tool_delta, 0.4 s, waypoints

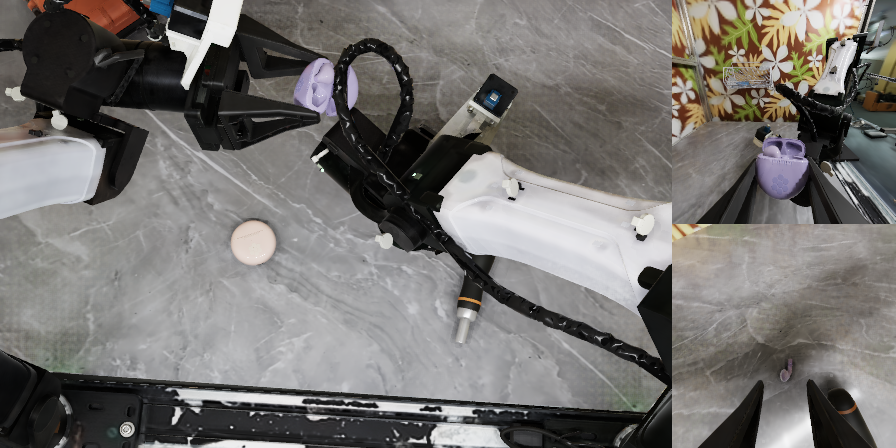R 125 744 293, 34 75 57, 81 7 -58, 43. L -21 557 282, 99 -10 -14, -15 -8 -99, 49. Camera 803, 0 96 29, 100 0 0

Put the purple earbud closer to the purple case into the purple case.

R499499512488507501501 L490486496507500493489
